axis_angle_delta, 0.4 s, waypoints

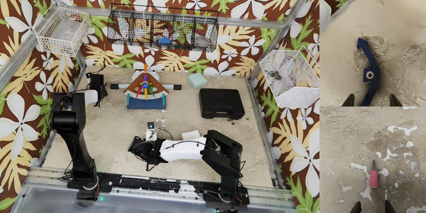R 207 51 49, 69 10 -71, 14 -99 0, 29. L 478 404 55, 60 40 -69, 56 -83 0, 43. Camera -158 2 876, 57 2 -82, 8 -100 3

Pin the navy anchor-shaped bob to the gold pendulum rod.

right position: 3.6 0.4 -3.4; rotation: -0.40 -0.86 -0.31 0.9; gripper: 2.9
left position: 2.9 2.0 -3.7; rotation: -0.44 0.89 0.11 0.8; gripper: 4.4
